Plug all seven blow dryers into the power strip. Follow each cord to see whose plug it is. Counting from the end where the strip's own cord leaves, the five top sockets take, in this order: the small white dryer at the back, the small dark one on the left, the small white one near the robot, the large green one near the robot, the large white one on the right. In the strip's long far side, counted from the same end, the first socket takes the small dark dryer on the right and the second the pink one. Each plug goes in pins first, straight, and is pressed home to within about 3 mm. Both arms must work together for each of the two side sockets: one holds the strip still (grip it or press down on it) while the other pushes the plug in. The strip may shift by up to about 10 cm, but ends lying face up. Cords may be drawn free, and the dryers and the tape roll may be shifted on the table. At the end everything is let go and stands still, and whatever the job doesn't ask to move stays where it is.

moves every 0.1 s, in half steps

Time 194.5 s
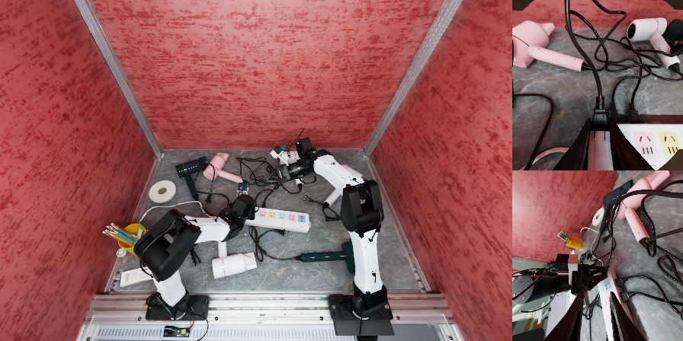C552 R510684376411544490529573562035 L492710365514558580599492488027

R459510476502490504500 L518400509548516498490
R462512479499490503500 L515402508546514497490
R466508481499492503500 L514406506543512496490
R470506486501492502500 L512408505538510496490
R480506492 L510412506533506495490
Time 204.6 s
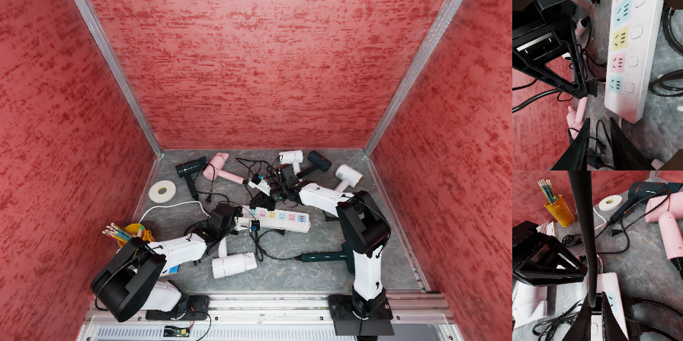C552 R494699356417556502518523596013 L487704350540555573496581442027

R506504495552492487490 L497524477510544538495
R504510500542496490490 L497522477509540531500
R503512505532498493490 L498518479507536528500
R501506506522500495490 L497516481505526518500
R499502507517500498490 L499512485501518511500
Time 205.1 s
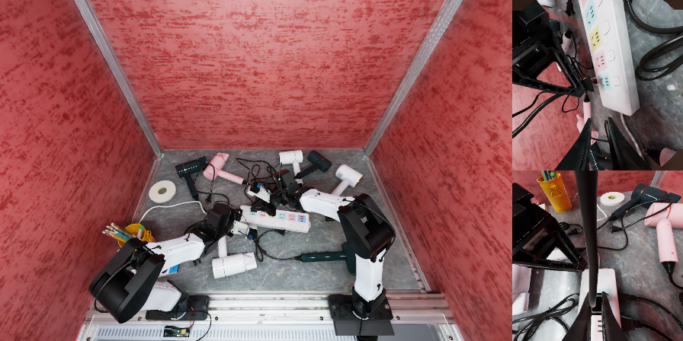C552 R495702354420560508514506599013 L486706349543558569472581449024

R498504505513502498490 L500512487498512505500
R499510503511502499490 L498510487496508502500
R499514503508502498490 L498510487497506499500
R499512503506502499490 L499508489497506499500
R497510504505502497490 L500508491
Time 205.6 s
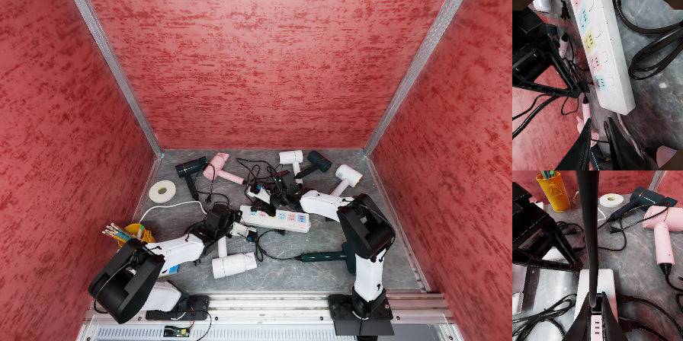C552 R495702355420559510513502599013 L486707347544559567468581450024

R499510503 L502502495
R500512500
R500512500
R500512500
R500510500
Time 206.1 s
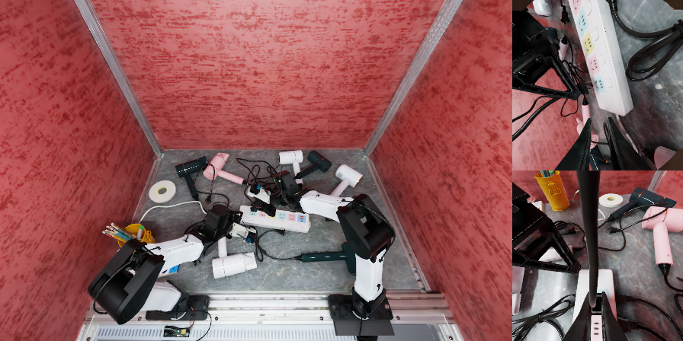C552 R494703355420559511514500599013 L486707347546559566467580450024

R500508500
R501506502
R500506500
R500504500
R502504499
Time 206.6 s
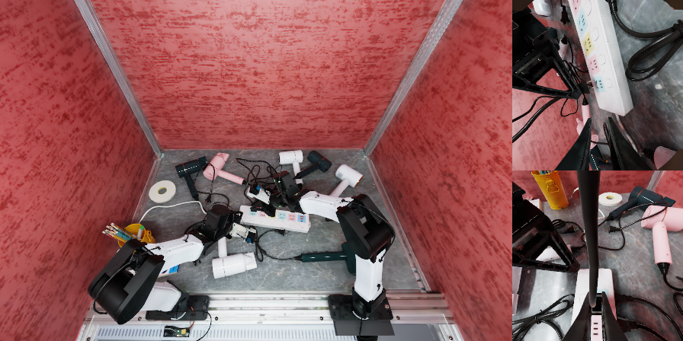C552 R494703355421560512514499599013 L486707347546559566467580450024

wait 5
R496506497502498508490
R494510496504496516490
R492512497503496514490
R492506502500496513490
R492492506501498511490
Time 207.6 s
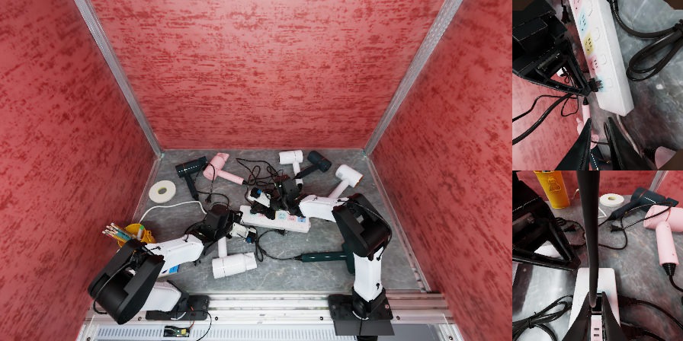C552 R494707355418556512513497599013 L486707347546559566467581451024

R495496503499500507490
R497496499496500506490
R498496501496500506490
R500494500496500504490
R500494500496500504490
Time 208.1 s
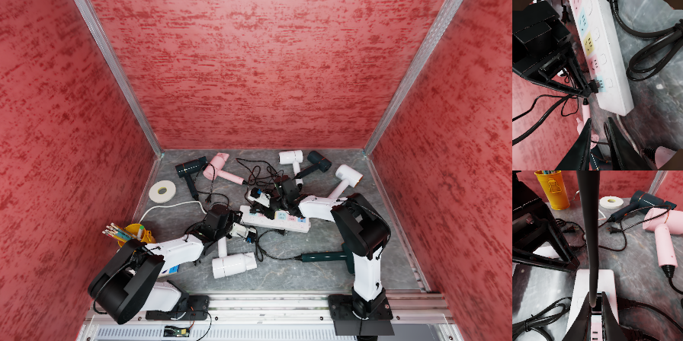C552 R494707355417555513513496599013 L486707347546559566467581451024

R499494498496500504490
R499494498496500504490
R499496498
hold
hold
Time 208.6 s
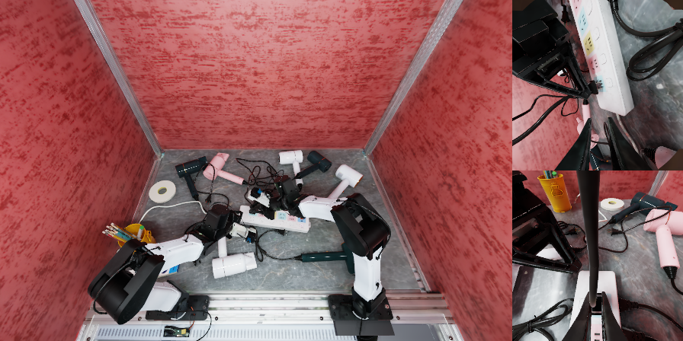C552 R493706354416554511512498599013 L486707347546559567467581451024

hold
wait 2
R501500502504502498490
R502502504505502497490
R502500504507504496490
R504498507510504497490
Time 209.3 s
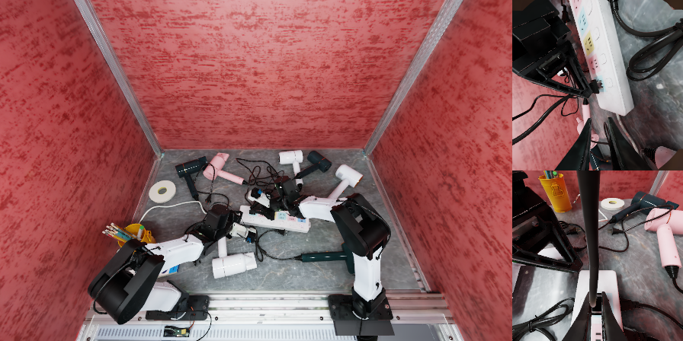C552 R493707354416554512513498599013 L486707347546559567467581451024

R504498509512504496490
R504496509512506496490
R504494507509504496490
R502492508508504498490
R502490508507504496490
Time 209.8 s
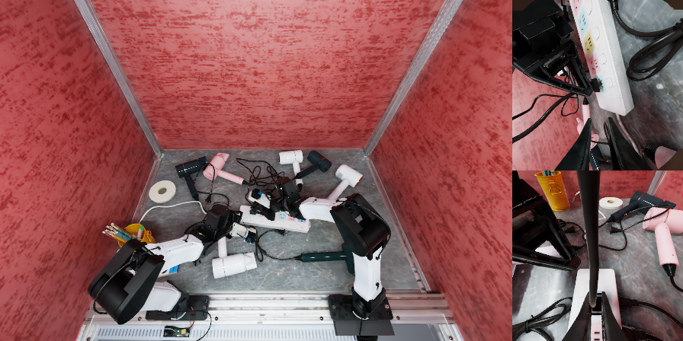C552 R494707355417554514514497599013 L486707347546559567467581451024

R502490508507502496490
R501490506507502496490
R502490504505502497490
R502490504
R502490504
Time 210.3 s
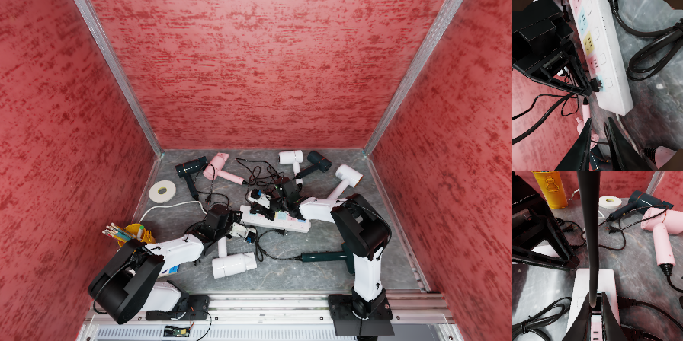C552 R494707355418555515515494599013 L486707347546559567467581451024

R502492504
R499494503
R498496501
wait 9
R498500501501498502490
R498502501504498503490
R498504501
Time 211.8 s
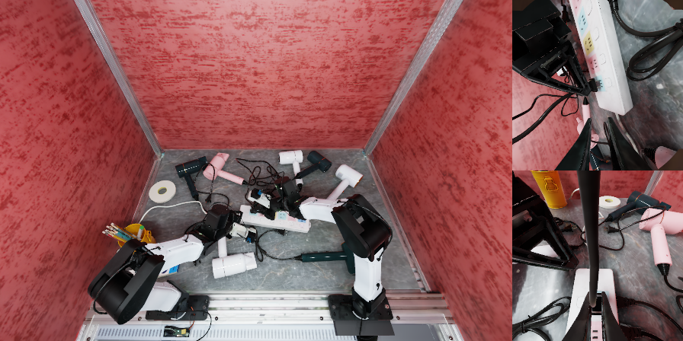C552 R494707355418555516515493599013 L486707347546559567467581451024

R496506500
R497512499
R499518498
R501522497
R500528496
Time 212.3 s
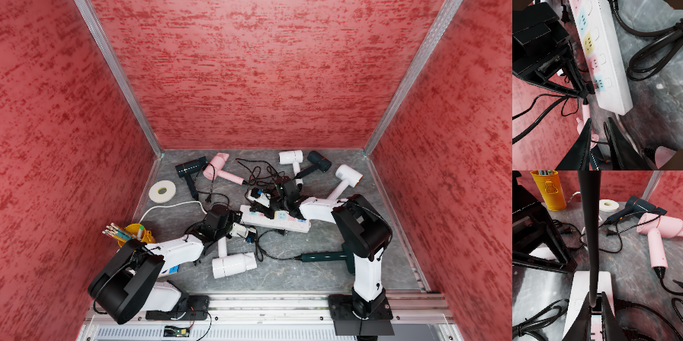C552 R493706356417553518515491598013 L486707347546559567467581451024

R502532495
R504536494
R504538491
R504540491494498496490
R504540489494498496490
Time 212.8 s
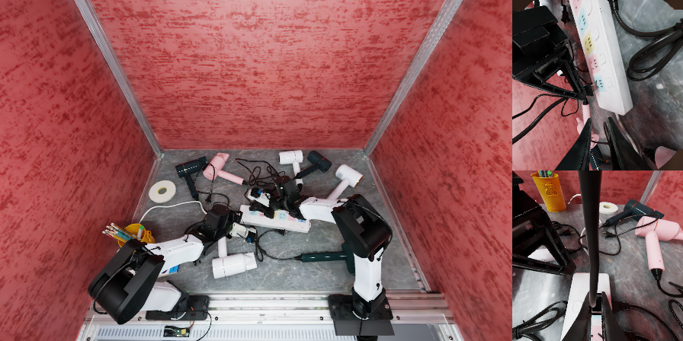C552 R493705357417552518515490598013 L486707347546559567467581451024

R505542488494498496490
R504542489494498496490
R506536490494498496490
R504526491496498496490
R507526492493500495490
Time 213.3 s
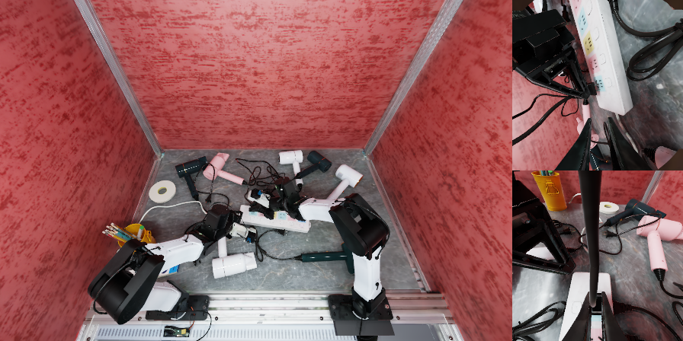C552 R493706357416551518514489598013 L486707347546559567468581451024

R506526490493500495490
R509524491493500495490
R509524491492502493490
R510524493492502493490
R508524494492502493490
R508522494492502493490
R508522494493502495490
R508520494493502495490
R508520494495502494490
R506520495495502494490
R506520495493502495490
R506520495493502495490
R506520495493502495490
R508520494493502495490
R506520495493502495490
R506520495495502494490
R508518494494502492490
R507514492494502492490
R509514491493500490490
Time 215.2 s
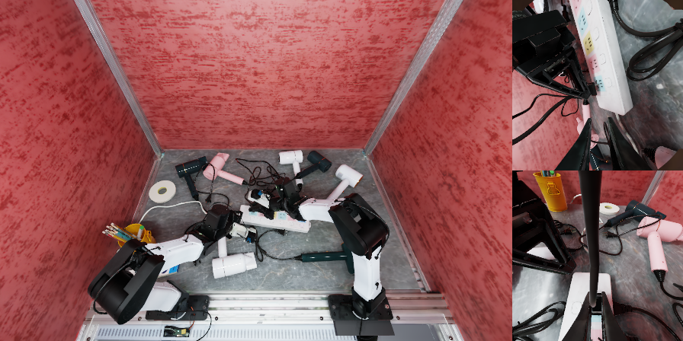C552 R493706357415550517514489598013 L486707347546559567468581451024

R508514489492500488490
R510514488491502487490
R512514487491502487490
R513514487490504485490
R512514485490504485490
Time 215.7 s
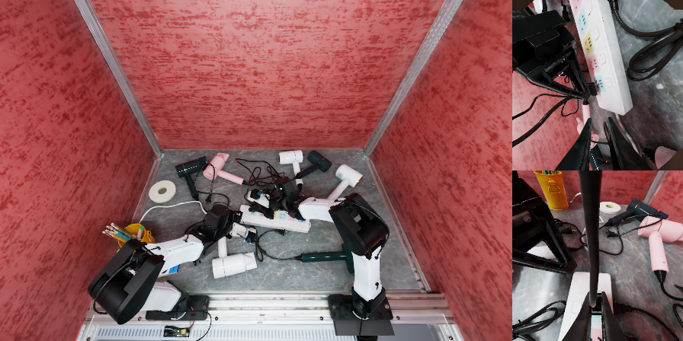C552 R493707356416552517512488599013 L486707347546559567468581451024

R512514485490504485490
R513514487490504485490
R513514487489504488490
R513514487489504488490
R513514487490504489490
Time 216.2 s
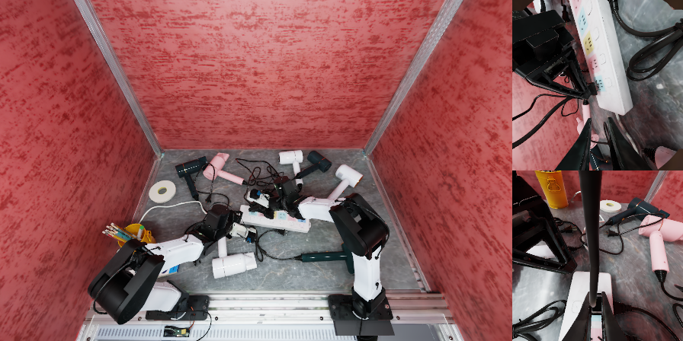C552 R493707356417553516512488599013 L486707347546559567468581451024

R513514487490504489490
R513514487490504489490
R513514487490504489490
R513514487490504489490
R513514487490504489490
R513514487490504489490
R513514487490504489490
R513514487490504489490
R509504491493504490490
R503496496495502494490
R503492496491502496490
R503490496487504497490
R504490496483504497490
R507490496478506496490
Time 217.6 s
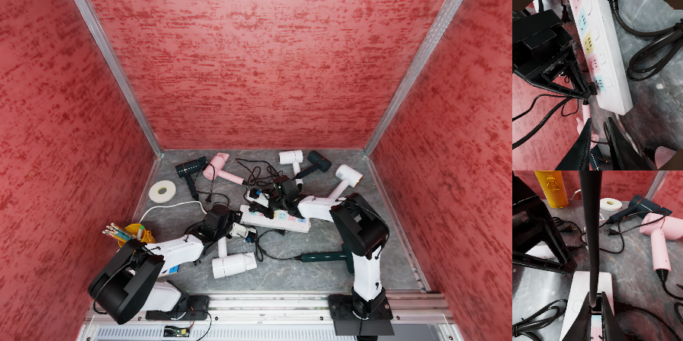C552 R493707356418555515512491599013 L486707347546559567468581451024

R506492495480506496490
R504494491483504497490
R503492492488502499490
R503492492490502498490
R503494492490502498490
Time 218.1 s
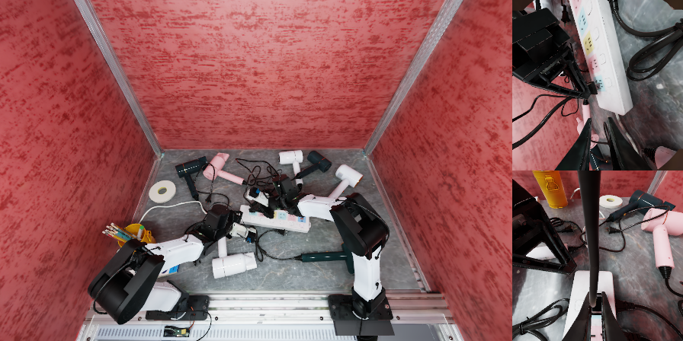C552 R493707356418556514513495599013 L486707347546559567468581451024

R503494492490502498490
R503494492491502500490
R504494494494502501490
R502494495
R501492497
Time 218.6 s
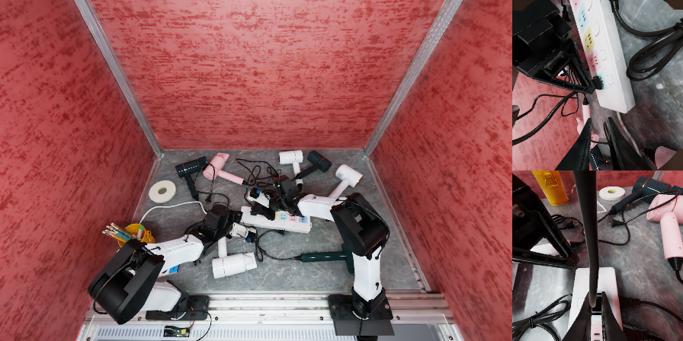C552 R494709354420559511515502599013 L486707347546559567468581451024

R493478508507498505490
R494478510507498505490
R493478508507498505490
R493478508507498505490
R493480508507498505490
R502506499500500500490
R511532490493502495490
R520556481488504490490
R529578474484506486490
R538598465478506479490
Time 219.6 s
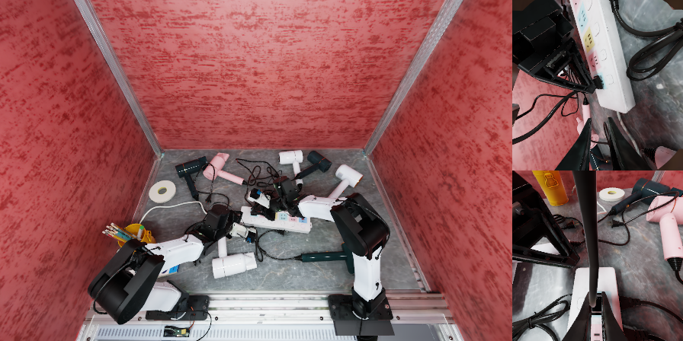C552 R494709354420558511514500599013 L486707347546559567468581451024

R546612459474508475490
R548614458470508472490
R554624452466510468490
R558634446461510463490
R558632446461510463490
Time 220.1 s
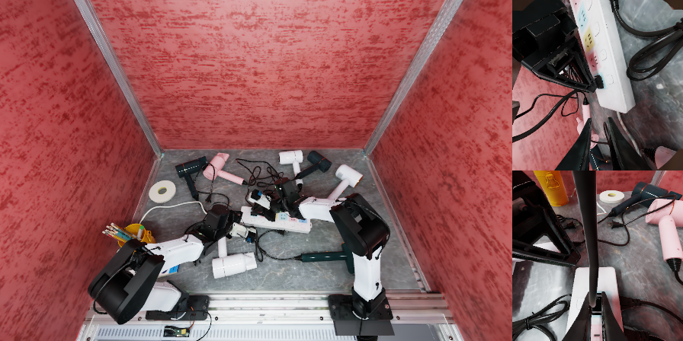C552 R495710354419557512514499599013 L486707347546559567468581451024

R558632446461510463490
R558632446461510463490
R558632446461510462490
R558632446459510463490
R558632446459510463490
R558632446461510462490
R558632446461510462490
R558632446459510463490
R559632448461510462490
R558632446461510462490
R558632446459510463490
R558632446459510463490
R500500500500500500490
hold
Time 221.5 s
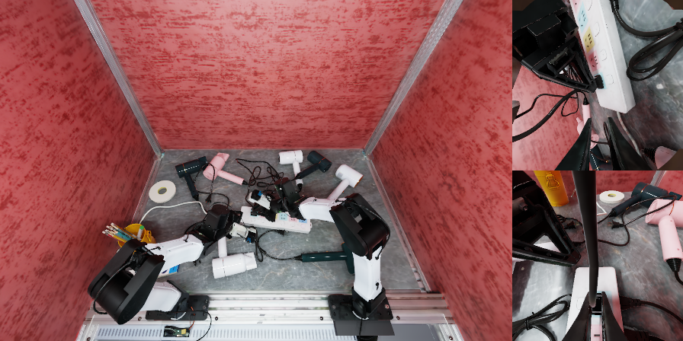C552 R495710354418557512514499599013 L486707347546559567468581451024

R502504499
R503508501
R503508501
R513536491490504489490
R525562483484506481490
R533580477479508477490
R546604466471510470490
R557628453465510462490
R557626453465510462490
R556624452465510462490
R556624452465510462490
R557624453465510462490
R557624453465510462490
R557624453465510462490
R557624453465510462490
R557624453465510462490
R557624453465510462490
R557624453465510462490
R557624453465510462490
R557624453465510462490
R557624453465510462490
R500500500500500500490
hold
R502504499
R503506501
R503506501
R509522496495502494490
R515538490490504489490
R515536490490504489490
R512536489490504489490
R525562478484506481490
R538588469475508472490
R551610459467510465490
R565632447461512457490
R564632445461510457490
R562630446461510459490
R562630446461510459490
R562630446461510459490
R562630446461510459490
R562630446461510459490
R562630446461510459490
R562630446461510459490
R562630446461510459490
R562630446461510459490
R562630446461510459490
R562630446461510459490
R562630444461510459490
R500500500500500500490
hold
R502504499
R502508499
R502508499
R503506501499502498515
R503506501499502498515
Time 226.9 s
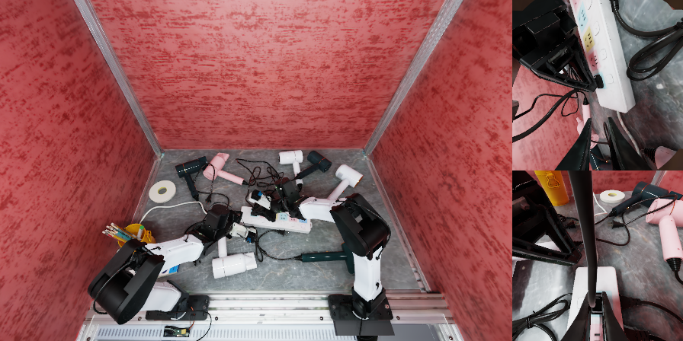C552 R496711353420559511514501599020 L486707347546559567468581451024

R503506501499502498513
R493490513507500505500
R490484512508498507500
R490484512510498506500
R490484512507498496500 L489498488
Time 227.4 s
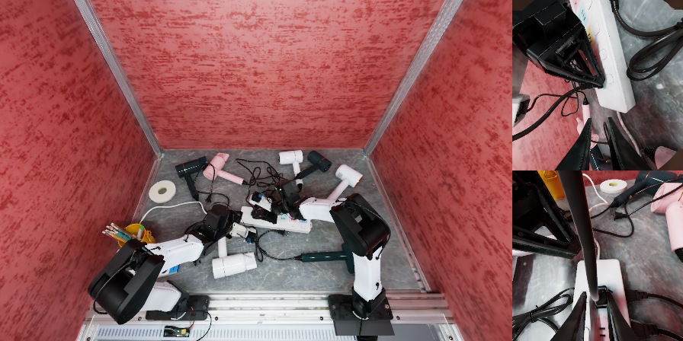C552 R497713352421561510515503599027 L486707347546559567468581451024

R490484512505498488500 L480496479
R493484513504498487500 L478494475
R493484508505498484500 L478496478
R496490500503496483500 L480500479
R496494497501496484500 L481506476
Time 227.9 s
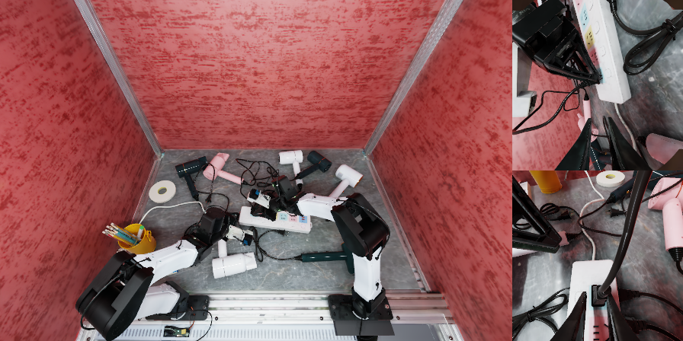C552 R497712354427567512517501599027 L483705344545557568469582452024

R496492496502496486500 L484506477
R496492496502496486500 L487506478
R496492496502494490500 L489508483
R497492495500494482500 L493510486496504502500
R497492495499494476500 L495510489
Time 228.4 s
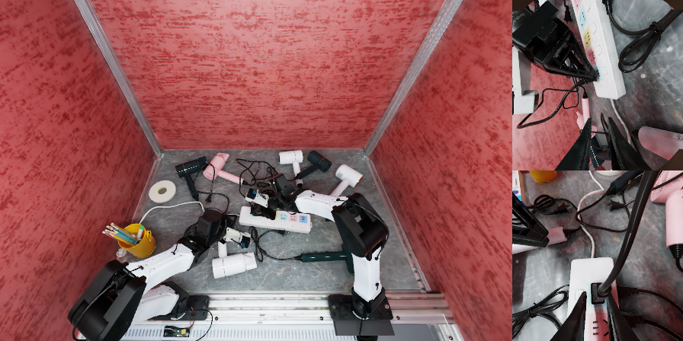C552 R497712354432572511517501599027 L481704342545558568469582451024

R496492493498494470500 L497508490
R497494490496494466500 L498506492
R499496489496494466500 L499504494
R499496489495494464500 L499506494
R503500487495494462500 L498504496
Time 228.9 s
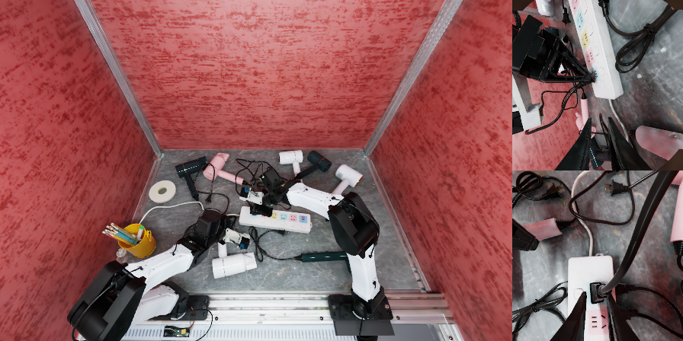C552 R496712355448585509517500599027 L481705341546559567468581451024

R507502487495494462500
R511504486494494461500
R512504485494496461500
R512504485494496470500
R512504485496496479500
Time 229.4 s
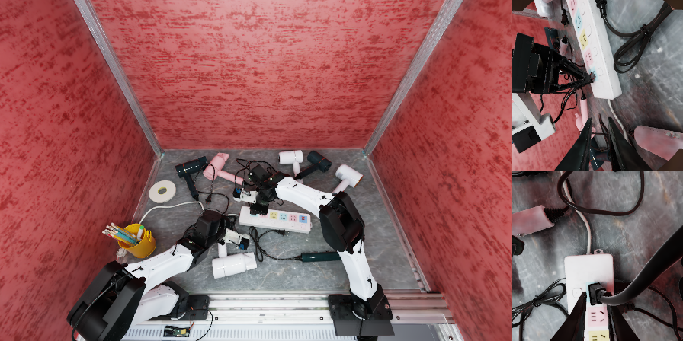C552 R496713355466594507516499599027 L481706340546559566468581451024

R512502483496494488500
R507500487496494493500
R503498487497494495500
R503498487498494496500
R501498488498496496500
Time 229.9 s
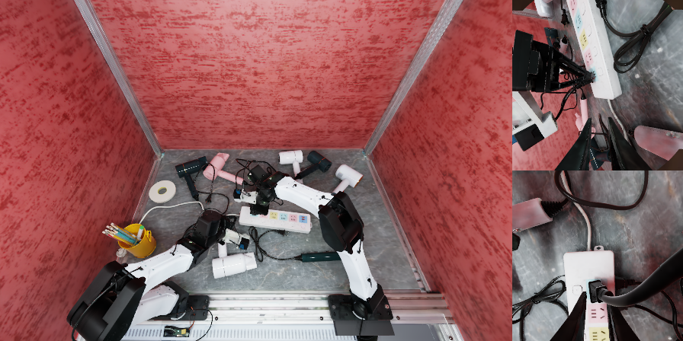C552 R497713355468595507516498599027 L481706340546559566468581451024

R501498488
R502498490
R500498491
R500498491
R499498494
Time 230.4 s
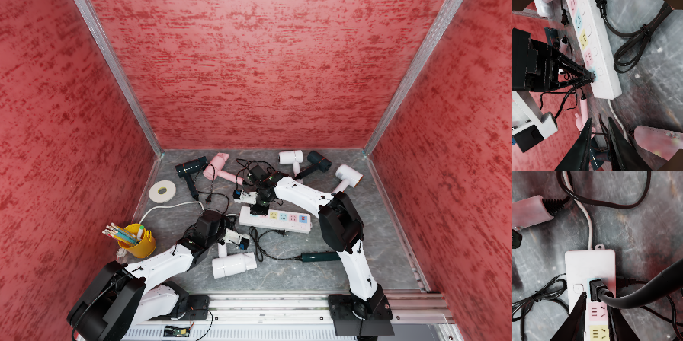C552 R498713355469595506515498599027 L481706340546559566468581451024

R499500494
R499500494
R499500494
R500500496
R498500496
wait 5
R495496498
R488494499
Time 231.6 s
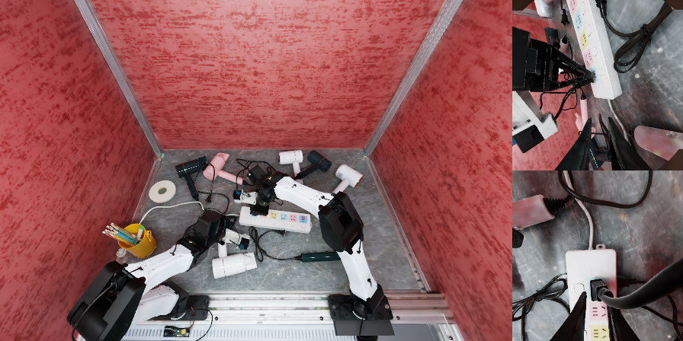C552 R498713354470595506515499599027 L481706340546559566468581451024

R485492501
R480490505
R477492512
R475494517
R475494517504502504500
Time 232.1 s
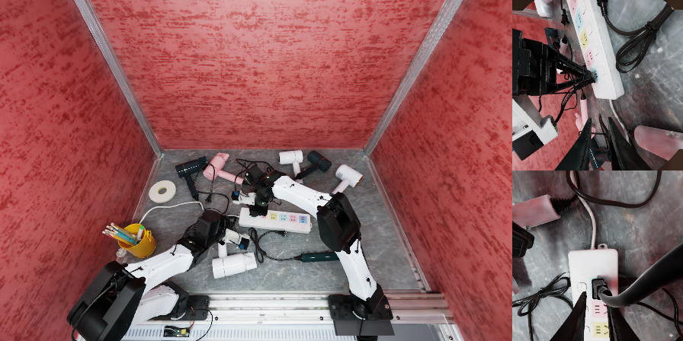C552 R497712352472596503514501599027 L481706340546559566468581451024

R476496519505502506500
R478496518506502508500
R479496520506502508500
R480496519506502508500
R480496519506502508500
R482496518505502506500
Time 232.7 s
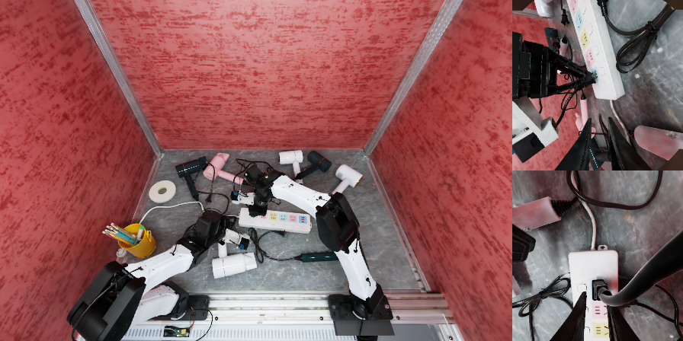C552 R496712352472596502514502599027 L481706340546559566468581451024

R483496515505502506500
R489496514504502504500
R495496512504500504500
R499496512
R502496508
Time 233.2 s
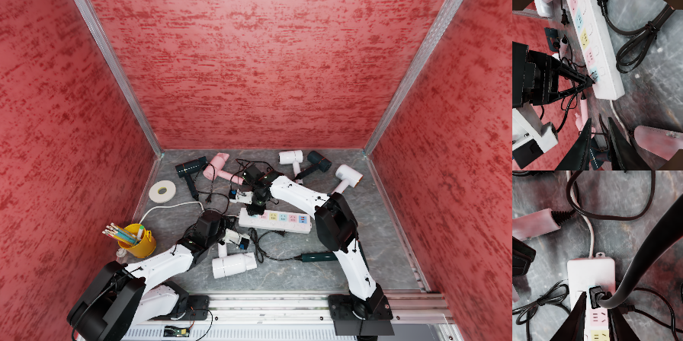C552 R493712354469595504514500599027 L481706340546559566468581451024

R507498505
R510500502
R511500504
R511500504
R510500502
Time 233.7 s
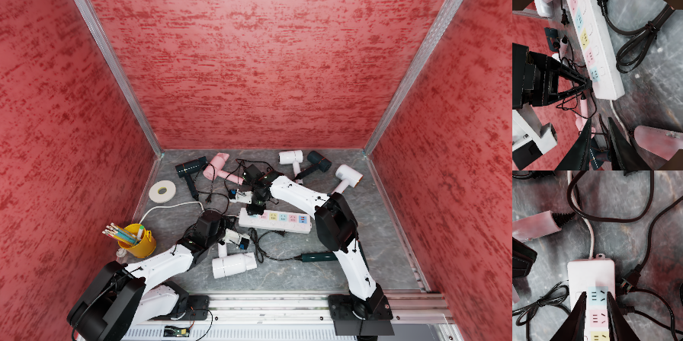C552 R493712354468595504514500599027 L481706340546559566468581451024

R507500501
R506500499
R504500500
R504500503
R504500503
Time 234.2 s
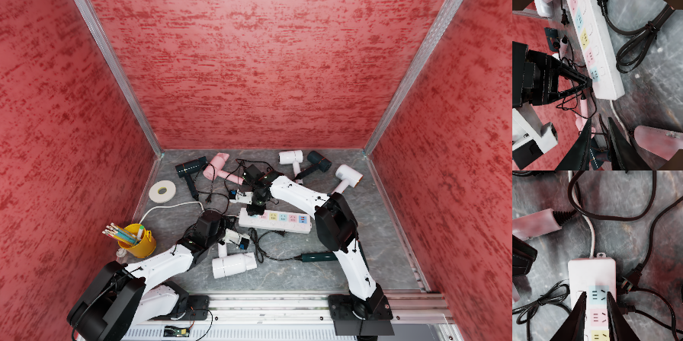C552 R493712353469595503513501599027 L481706340546559566468581451024

hold
hold
hold
R509470504 L503500505490490494500
R517442507 L505500511479480486500
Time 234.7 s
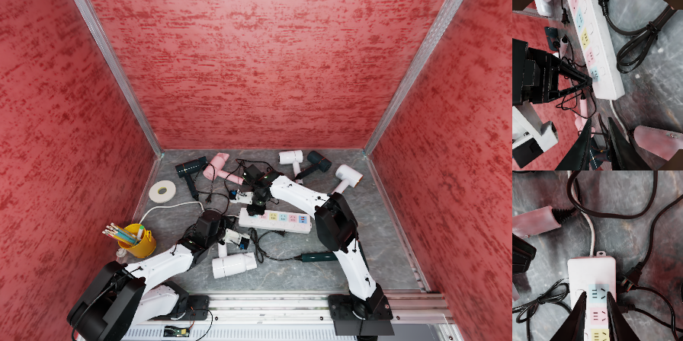C552 R494711353470595503513501599027 L481705341546559566470581449024

R530420519493508508500 L508500516473472482500
R540408531488512517500 L508504516468468480500
R537424524487512518500 L504512507470472486500
R537432520479514524506 L504516503468472485500
R532434515474516533506 L505518502467470483500
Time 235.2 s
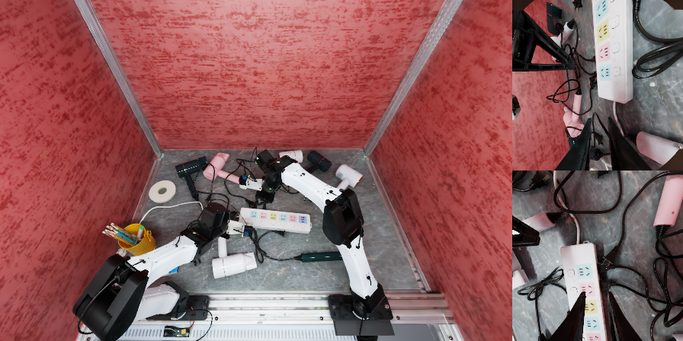C552 R503702361465594500522508597031 L482704345541563566490575434024

R533434521471518539505 L508516507464464482500
R536434527469522545500 L509514509463462480500
R536432531468524547500 L509512509463460480500
R530436529469524549500 L505514506463458480500
R527438527467522550500 L504516504464456482500
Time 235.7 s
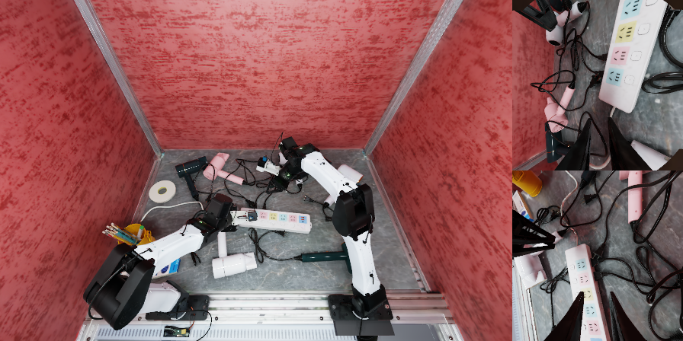C552 R513692370444583494533528590034 L484703348535570562516561422024

R527442527468522552500 L504518504464456482500
R529446530468522552505 L504518504465454484500
R530454532466522553505 L505518506467454483500
R529456535467520555500 L505516506468454485500
R530456537468520556500 L504516504468452485500
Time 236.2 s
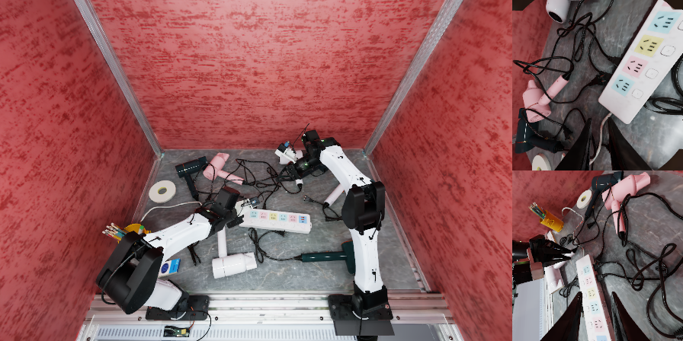C552 R523683378423564495536551578038 L486703352528576558545543422024

R513466522477514543500 L504516504470452486500
R498474510484506530500 L504516504471450488500
R485484501490500521500 L502518504474450488500
R481490494492498515500 L503516505478448491500
R484494495493498513500 L501516506480446492500
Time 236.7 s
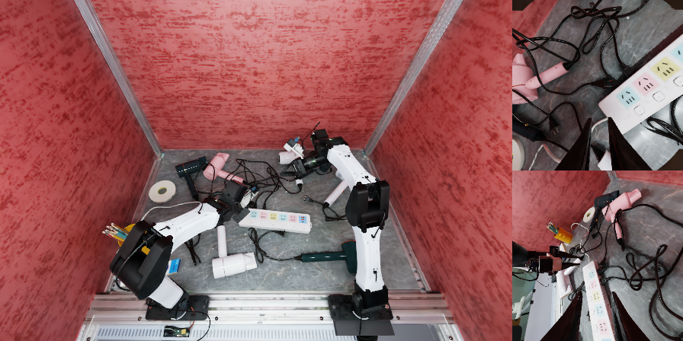C552 R526680381416554496534559573038 L488703356520581555570527434024

R485498496494498510500 L501516506481446494500
R487500496495498507500 L499516507481444494500
R492504497496498504500 L497516508481444494500
R496504500 L496516506482444496500
R500504500 L498518505484444495500
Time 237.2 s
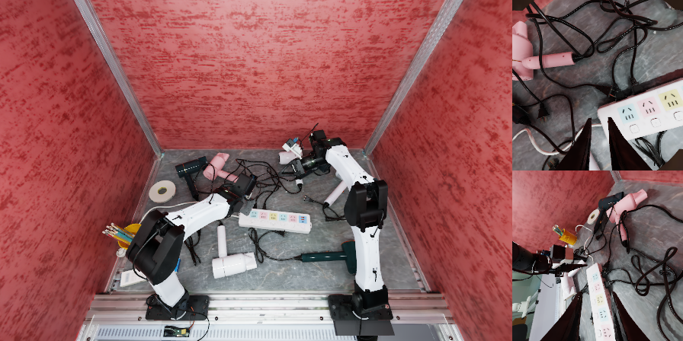C552 R524679381414550494531563571038 L490703360509585553590516459024

L497518504482444496500
L496520502483444497500
L495520503483444497500
L494520501483444497500
L493522499484444499500
